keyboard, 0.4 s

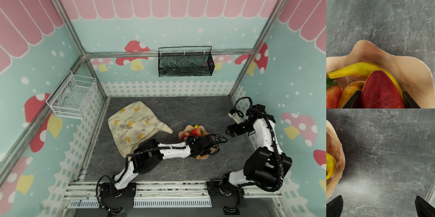R 433 737 427, -13 93 34, 93 0 36, 94. L 267 828 374, 51 70 49, 35 35 -87, 52. Camera 903, -1 77 63, 100 1 0

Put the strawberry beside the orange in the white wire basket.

L> a16 r51 s11 l1 x7
